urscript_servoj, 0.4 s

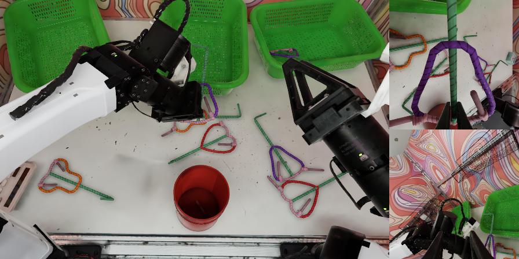R joints 57 39 53 -9 28 36, 209 -130 414, 87 49 7, 42 -66 -63, 33. L joints -40 97 83 -46 19 -36, 287 -10 173, 15 -55 -82, -19 -83 53, 6. Camera -16 15 690, 45 -3 -89, -1 -100 3
servoj([1.0000, 0.6834, 0.9187, -0.1633, 0.4856, 0.6323]) # right
rq_move(162) # right
servoj([-0.7033, 1.6950, 1.4472, -0.8024, 0.3403, -0.6293]) # left
rq_move(237) # left

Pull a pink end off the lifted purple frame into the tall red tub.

servoj([1.0748, 0.6585, 0.8275, -0.1924, 0.5651, 0.6817]) # right
rq_move(160) # right
servoj([-0.6972, 1.7529, 1.6289, -0.7195, 0.5952, -0.9397]) # left
rq_move(245) # left
